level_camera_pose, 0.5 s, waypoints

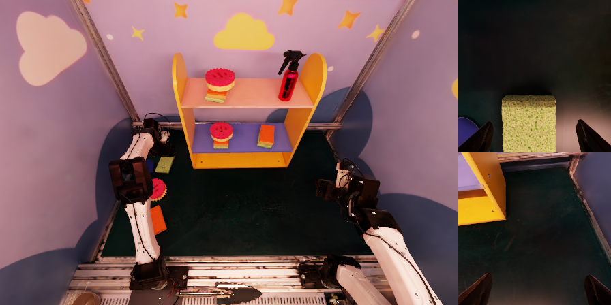R 406 623 345, 11 62 78, 99 0 -14, 97. L -330 743 592, 4 93 36, 100 -1 -10, 86. Camera 799, 1 78 63, 100 -1 0
R602656336511562578599500486097 L418686398504593536600499490086

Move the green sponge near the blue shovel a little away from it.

R601656336511562578599500486097 L418694398504593537599500490085
